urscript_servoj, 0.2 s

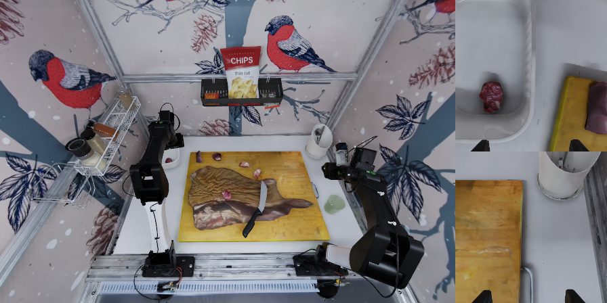R joints -22 73 59 -34 -14 -15, 344 -393 197, 70 0 -72, -1 -100 0, 53. L joints 4 126 123 -62 -3 -9, 522 342 158, 41 8 -91, 22 -98 1, 58. Camera -126 62 876, 65 0 -76, -1 -100 -1
servoj([-0.3797, 1.2730, 1.0313, -0.5878, -0.2395, -0.2593]) # right
rq_move(95) # right
servoj([0.0738, 2.1960, 2.1410, -1.0762, -0.0470, -0.1497]) # left
rq_move(82) # left

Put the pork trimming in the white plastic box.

servoj([-0.0931, 1.9988, 1.6959, -0.6347, -0.1292, -0.3596]) # left
rq_move(77) # left
